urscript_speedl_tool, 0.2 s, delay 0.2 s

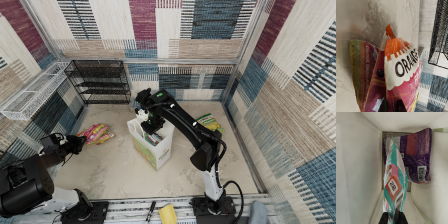R -78 570 391, -21 97 8, 66 8 74, 11. L -488 708 436, 18 52 83, 13 -85 50, 10. Camera 807, 1 73 68, 100 -1 0

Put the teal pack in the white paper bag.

speedl(in_tool([-0.006, 0.001, 0.003, 0.00, -0.02, 0.01]), a=5) # right
rq_move(230) # right
speedl(in_tool([0.000, 0.000, 0.000, 0.00, 0.00, 0.00]), a=5) # left
rq_move(233) # left
